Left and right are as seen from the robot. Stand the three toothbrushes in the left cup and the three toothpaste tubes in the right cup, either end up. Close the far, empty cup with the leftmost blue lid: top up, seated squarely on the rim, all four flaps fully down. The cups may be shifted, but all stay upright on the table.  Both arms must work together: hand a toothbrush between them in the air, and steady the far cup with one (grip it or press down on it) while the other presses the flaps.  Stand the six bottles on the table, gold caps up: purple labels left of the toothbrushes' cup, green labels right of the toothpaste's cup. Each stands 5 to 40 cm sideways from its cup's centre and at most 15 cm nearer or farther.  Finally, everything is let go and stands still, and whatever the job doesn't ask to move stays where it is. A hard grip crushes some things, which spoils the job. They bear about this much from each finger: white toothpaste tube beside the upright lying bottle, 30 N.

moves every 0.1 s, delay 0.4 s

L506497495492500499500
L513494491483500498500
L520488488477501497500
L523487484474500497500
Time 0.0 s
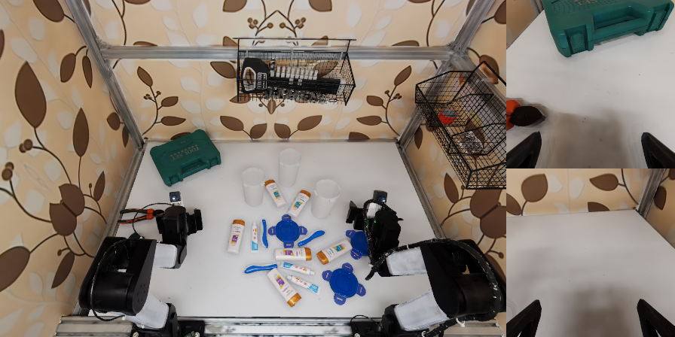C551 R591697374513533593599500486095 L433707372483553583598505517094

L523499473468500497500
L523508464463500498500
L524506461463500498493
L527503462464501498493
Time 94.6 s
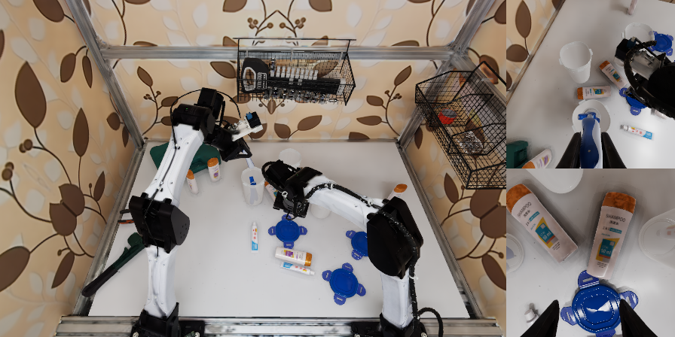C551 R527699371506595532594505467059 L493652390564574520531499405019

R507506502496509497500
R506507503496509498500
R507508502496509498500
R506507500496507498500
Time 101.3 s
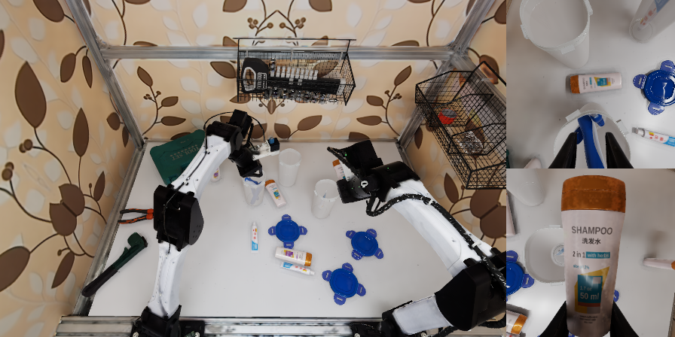C551 R569670369505587548596483521037 L501678393546588515530501405027

R507522522500482500500 L493505498495498506500
R510527523498482500500 L493510497495498506500
R508528522498481501500 L493515497494499506500
R505525522498480502500 L493521497494499506500
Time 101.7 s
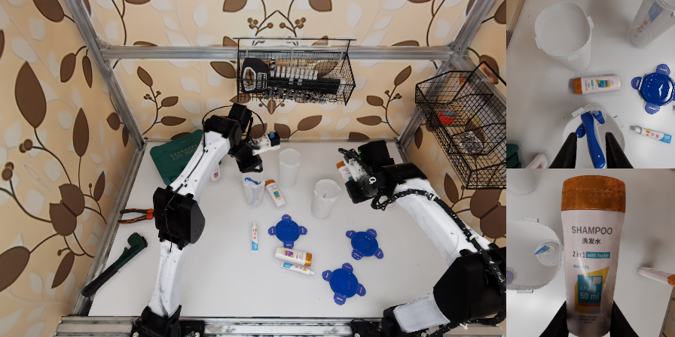C551 R576675373501589546593483532037 L501672393546587517530503405027

R503525523498479503500 L493521499495499506500
R501524525498478504500 L494520499495499505500
R498517525500480504500 L494520499495498505500
R497519525499479505500 L495520499495499505500
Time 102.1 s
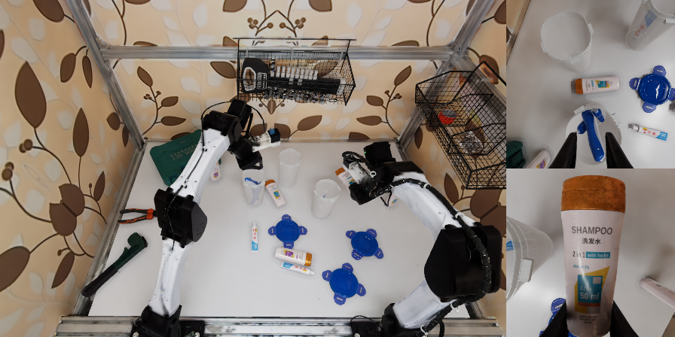C551 R582688377497593536588485545037 L501669393546587517530503405027

R496522523498479506500 L496516499496499504500
R495516519499482506500 L497509500498499503500
R495516513500486505500 L499501500
R494514511501489505500 L500497500
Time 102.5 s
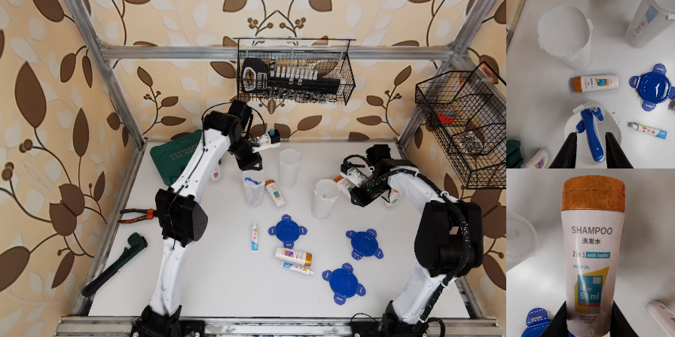C551 R585701381491597525581492559037 L500671393545588515530501405027

R493512512503493505500 L500497500
R494513511503496504500 L501497500
R494508508504497504500 L501497500
R494504505503497504500 L501497500
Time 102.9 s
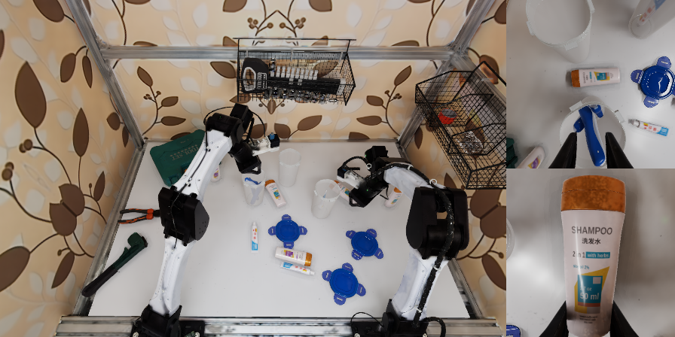C551 R586710385487598517572498569037 L499675393541590513531499405027

R494502501502497504514 L501497500
R494500499501497504511 L501497500
R494498496499498503520 L501496501
R495497493497499502512 L501495501
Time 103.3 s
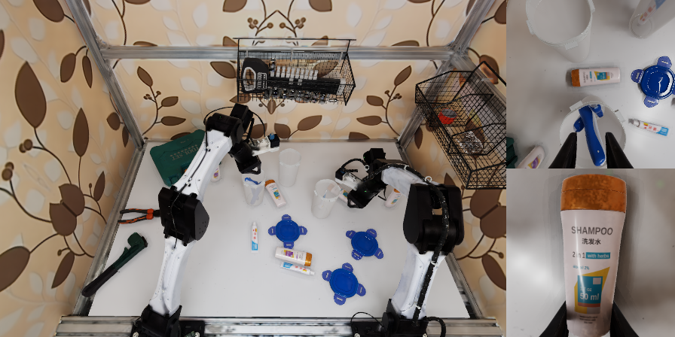C551 R586715387485598517571499571037 L499675392541590513531499405027

R490494499493499497507 L501496501
R484491507490499493500 L501495501
R481489515489499490500 L501496501
R478491511488499490500 L501496501
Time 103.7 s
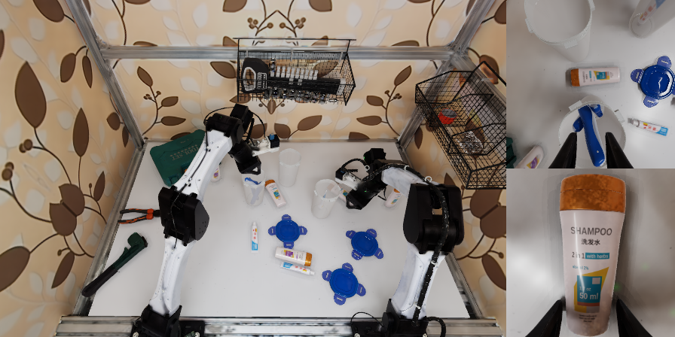C551 R587715387485597517571498571056 L499675392541590513531499405027

R483494501487500491500 L501496500
R491496494488501493500 L501496500
R493496492489501494500 L500496500
R493495493491501495500 L500496500
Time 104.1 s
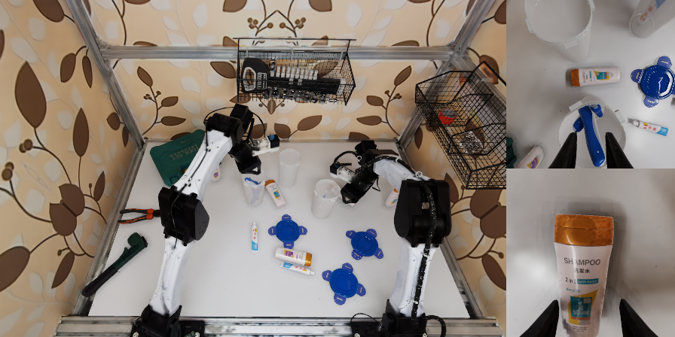C551 R583712393492599511569497572059 L499675392541590513531499405027

R491495497492500496500 L500496500
R489496497492500496500 L500496500
R490496497492500496500 L500497499
R490497495492500496500
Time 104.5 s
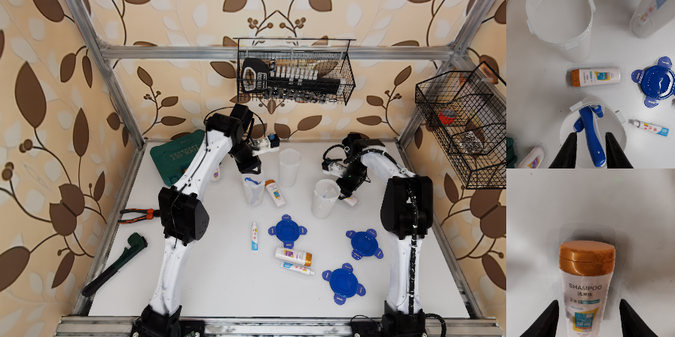C551 R580712396500600503569498572059 L499675393541590513531499405027

R491497493493500497500
R493497491494500498500
R495497491495500500500
R496497492497500500500
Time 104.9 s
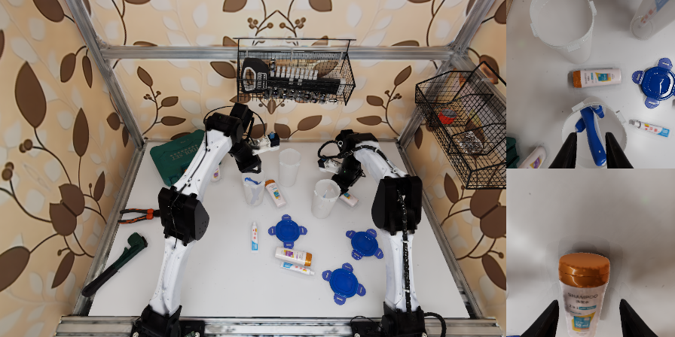C551 R578711398505600499569498572059 L499674393542590514531500405027

R495498494
R496499495
R495499495 L500502499
R495499495 L500502499
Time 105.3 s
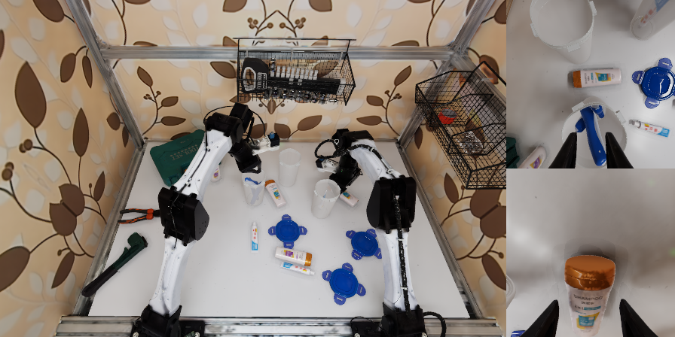C551 R577710398507600495570499572059 L499674393542590514531500405027

R496499496 L500503499
R498499497 L500503499
R500499498 L500502499
hold
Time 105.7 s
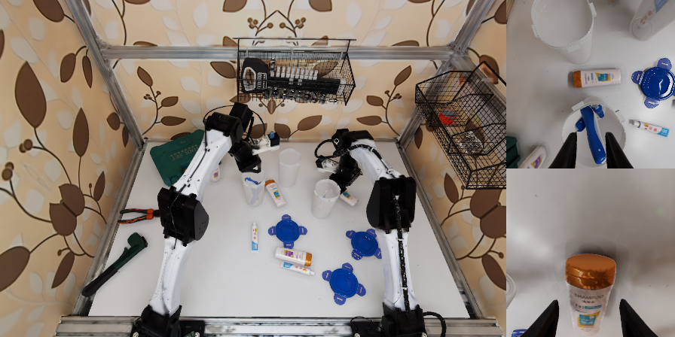C551 R577710398507600495570499572059 L499673393542590514531501405027

hold
R500498500
R500498501
R500497501
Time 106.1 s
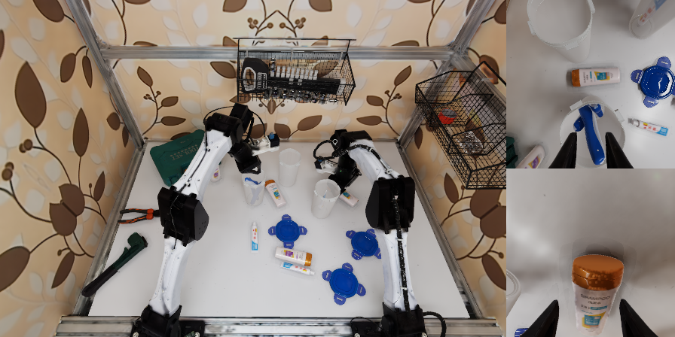C551 R576710397507599493569500572059 L499674392541590513531500405027

R500497502
R500497502
R500497502
R500497502
R500497502
R500497501
R500497502
R500497502
R500497501
R500498501
R500498501
R500498501
R502501502501504501500 L499496493499492500500
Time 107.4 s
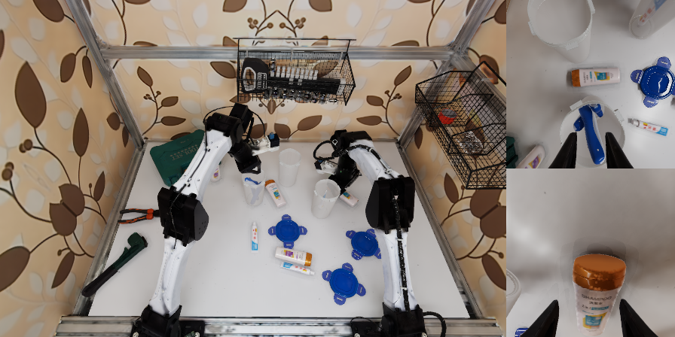C551 R576711396507599493569500572059 L499674392541590513531500405027

R503504504503508501500 L498492485498485501500
R503509503502507501500 L497489476497478502500
R503515502502505501500 L497487476499473503500
R503515500 L495496478498470504505
R502514499500501500500 L493507480498468505505
R501510501501500500494 L493520482497467505500
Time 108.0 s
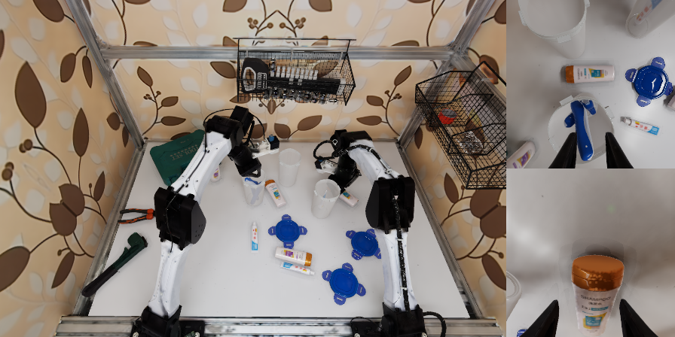C551 R576711397507600493571500570059 L499674388540591513537496407027

R500508502501500500494 L492527481497467505500
R501508500500500500488 L493530482499467505508
R501507498500500500488 L494531484500467504508
R501507498500500500488 L495522493502474503505
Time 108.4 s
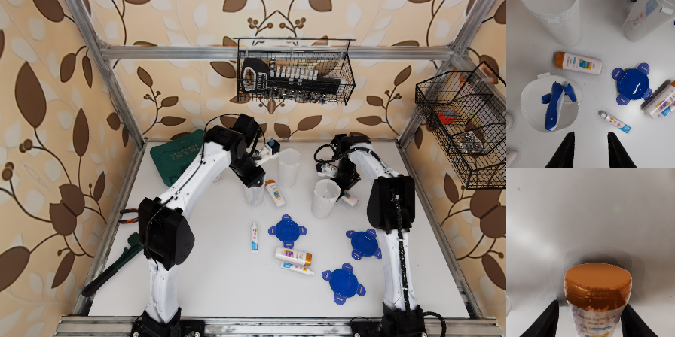C551 R577715396507599492573500568058 L499671376534592518558494419031

R502507495498500500488 L495523495502475503500
R502507492496500499488 L494526493503474503500
R502506491496500499494 L493526491502477504500
R502492491495500499494 L494528487501476504500
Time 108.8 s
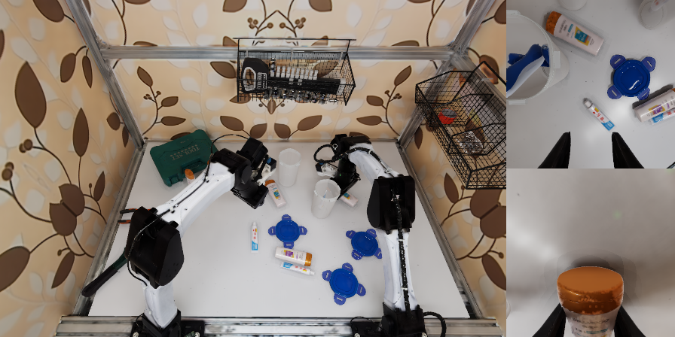C551 R577715396506600493573500568043 L499680365525595520577493437039

R503479491495500499494 L494528489502473503500
R502477493495499499504 L492524493502477504500
R508480494497499499500 L492526492502475504500
R514487490496498499500 L492527493502473504500
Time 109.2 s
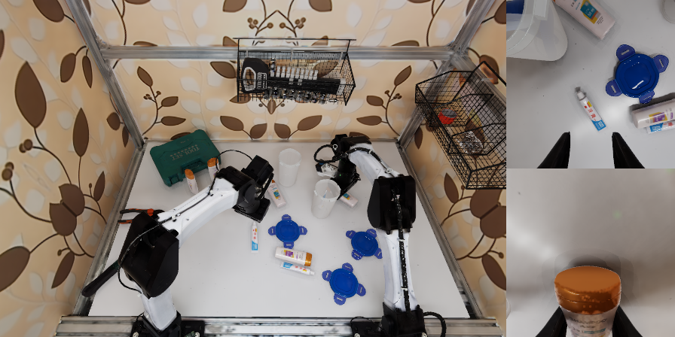C551 R577715396506600493573500568041 L498688358519596522588494453039

R524485492499500499500 L491530493502472505500
R531475499505503499500 L491528496501473505500
R531469503508504499500 L491523503502476505500
R525470502514507498500 L490520506502483505500
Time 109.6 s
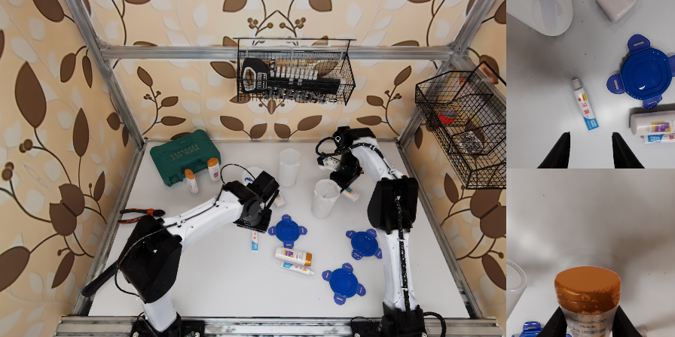C551 R577707396506600494573500568041 L498696353513596524596494472039

R518477501517509497500 L489519505501489507500
R513484499520511496500 L489517504500493507500
R511485508524513496500 L490516504500495508500
R512485513527514496500 L490515503500496508500
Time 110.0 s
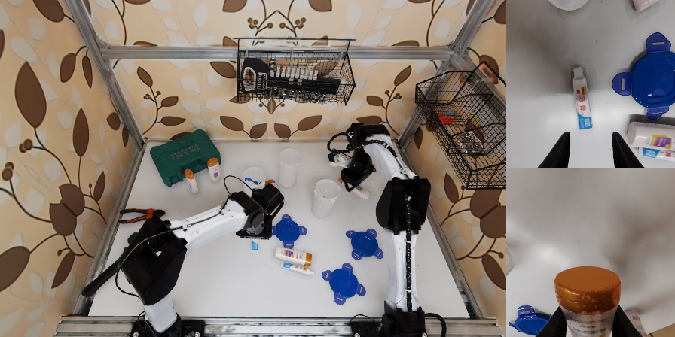C551 R586700396506600497577498563041 L499701350509596526599493493039

R513485516529515496500 L490515503500497508500
R513484515530515495500 L491512503500498507500
R513483516531515495500 L493507502500499504500
R513481517531514496500 L496502501
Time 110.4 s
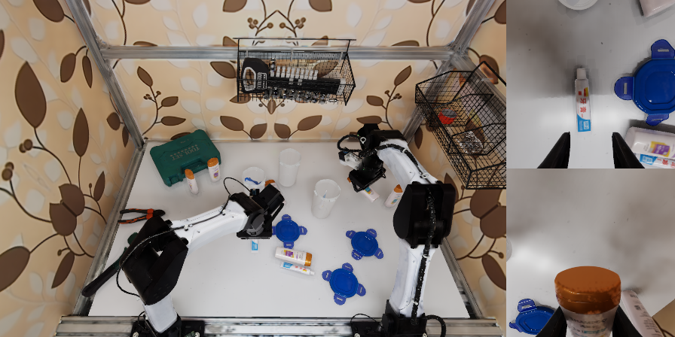C551 R590694390508599510583488554041 L498702350508596526600493498039

R512479518532513496500 L497500500
R510478518533512497500 L498501499
R509477517534511497500 L498501499
R507476518534509498500 L499501499
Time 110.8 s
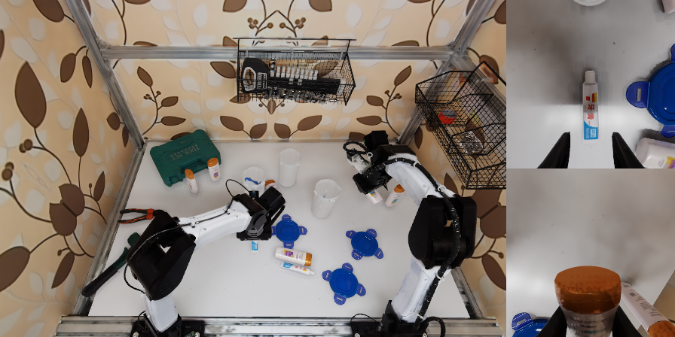C551 R592691388513594530589475539041 L497705351502596527600498500039

R505474519535507498500
R503473520536505500500
R501471520537503501500
R498470520537501504500
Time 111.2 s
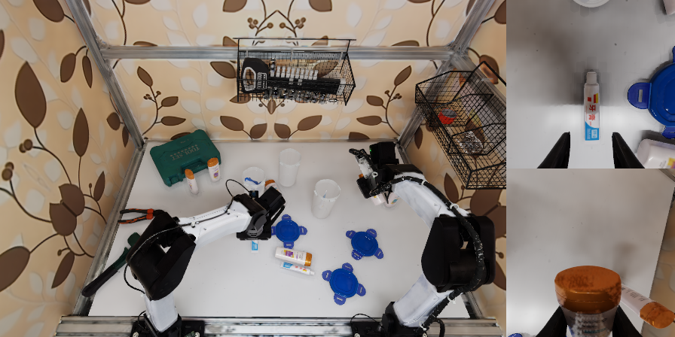C551 R595688387519585550591466523041 L496705351501596527600499500039

R496467521538499505500
R494467522538496508500
R493466521538493510500
R492466521537490513500
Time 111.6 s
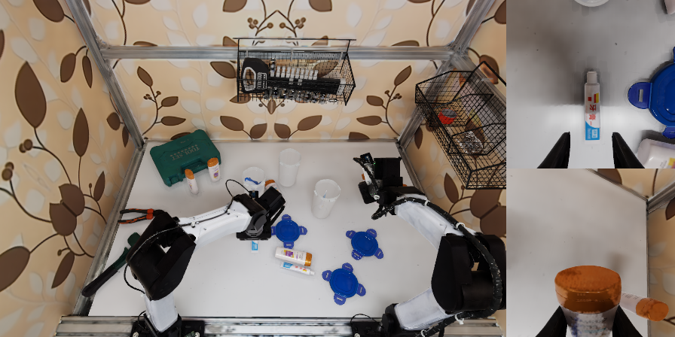C551 R596687386520570568592462511041 L496705351501596527600499500039

R492464519536489514500
R491464519535487516500
R490469517532486517500
R491479515528485518500
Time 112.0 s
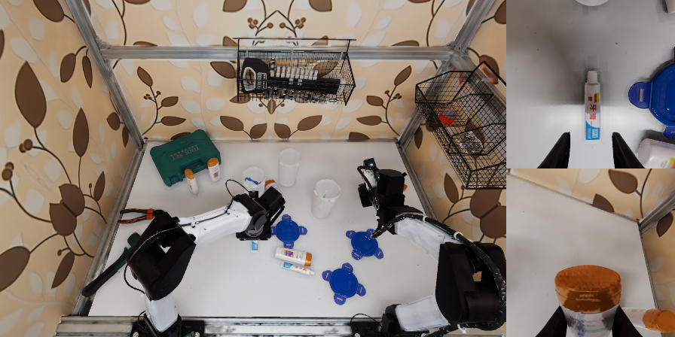C551 R594686388513553584594468506041 L496705351501596527600499500039

R491483513525484518500
R492484512524484517500
R494484511524485515500
R498495515519490510500
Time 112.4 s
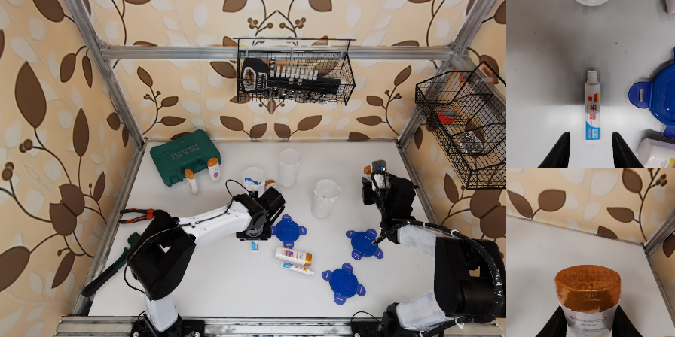C551 R594682391498532595598482508041 L496705351501596527600499500039

R501505519515494505500
R503508521512498501500
R504507518512499499500
R504506511511500498500
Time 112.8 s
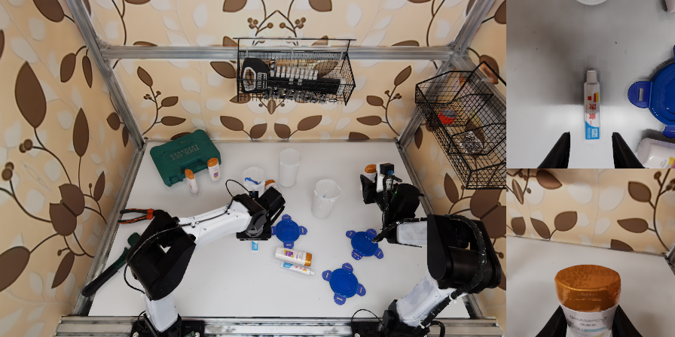C551 R594685396482518597598498518041 L496705351501596526600499500039

R504506506510501498500
R503504504509501498500
R503500504509501498500
R503498504509501498500
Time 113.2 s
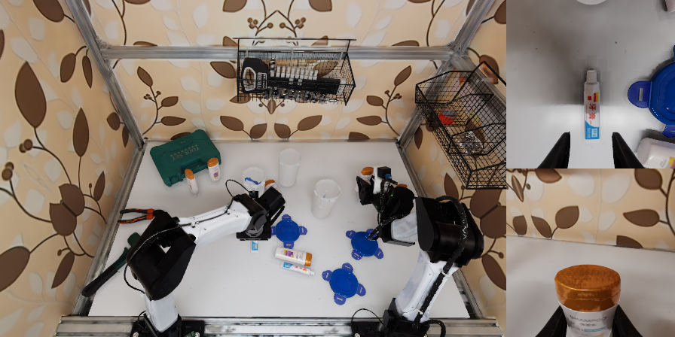C551 R594694400479516596598502521041 L496705350501596526600498500039

R502498504509501498500
R503499503508501498500
R502502502507501499500
R502505500506501499500
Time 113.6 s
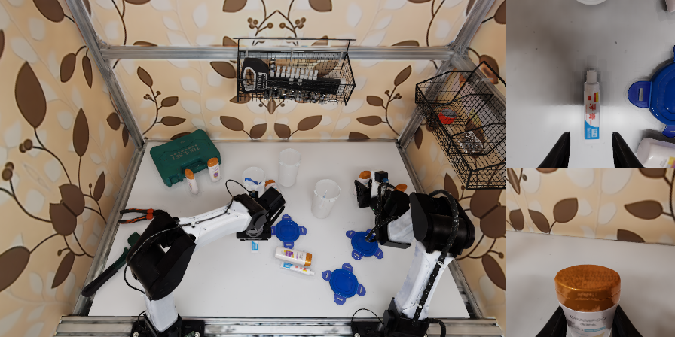C551 R594700401479515596598502521041 L496705350501596526600498500039

R502508500505501499500
R502508499503501499500
R502508499
R502509498
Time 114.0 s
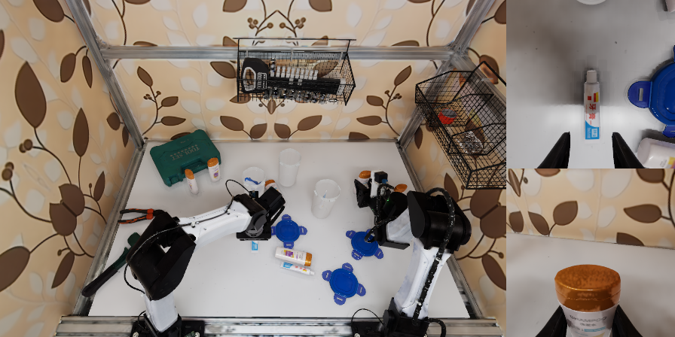C551 R594700402479512597598501521041 L496705350501596526600499500039

R502509498
R502509498
R502509498
R502508498
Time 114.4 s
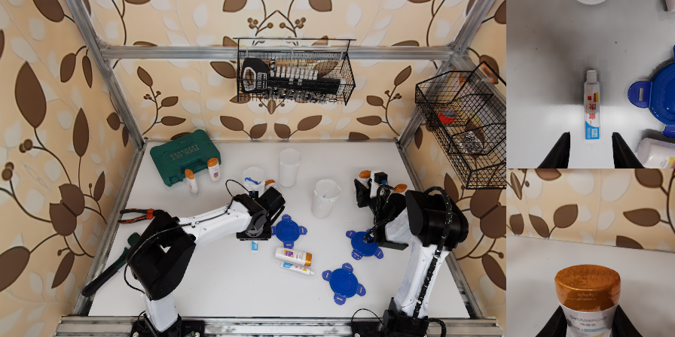C551 R594700402479509597598500521041 L496705350501596526600499500039

R502509498
R502509499
R501509499
R501508499497500501500
R501508499497500501500
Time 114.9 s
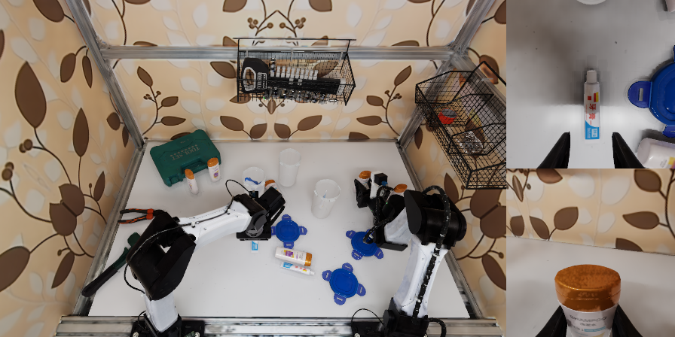C551 R594700402479506597598499521041 L496705350501596526600499500039

R501508499497500501500
R501508499497500501500
R501508499497500501500
R501507499497500501514 L502506503501499499500
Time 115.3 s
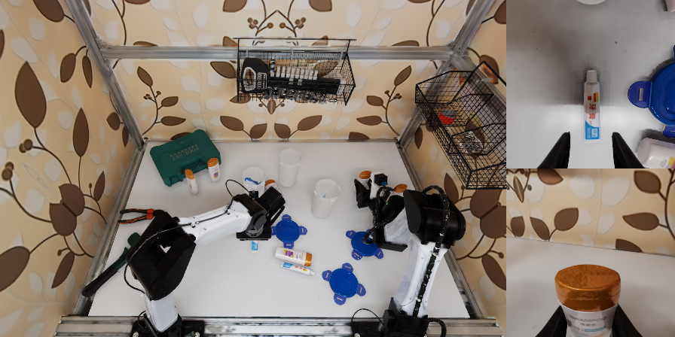C551 R594700402479505598598498522041 L496705350501596526600499500039

R500506499497501500509 L504513507502498498500
R500500499498501500517 L504519507502498498500
R498479501505500499510 L504522507502498498500
R500464491509499498507 L503520505502498499500
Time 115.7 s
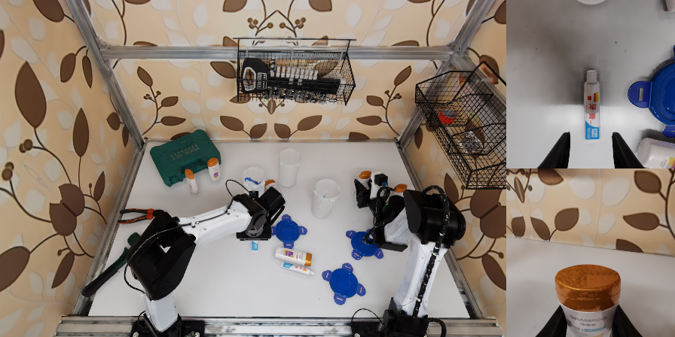C551 R595700402478506597598499522043 L496705350501596526600499500039

R502456481511499497500 L503519505502498498500
R504446473513499497500 L502515504502498499500
R504438473515498496500 L501512503
R488439474514490497500 L501508504
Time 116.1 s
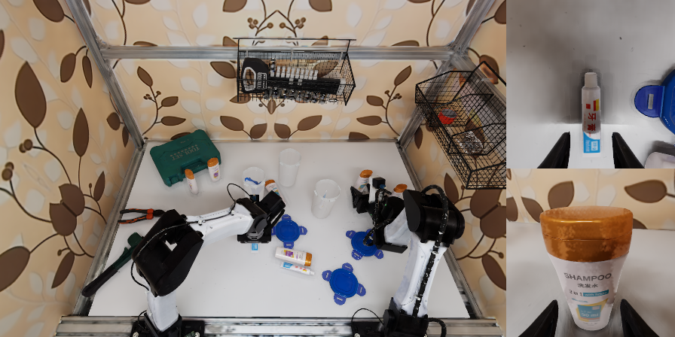C551 R595710400479518596598504520061 L497712351501597526600499500039

R474444473511483498500 L500507503
R471452481510482498500 L500508502
R467453481510479498500 L499508501501498499495
R466453480510477497500 L499508501500498500495
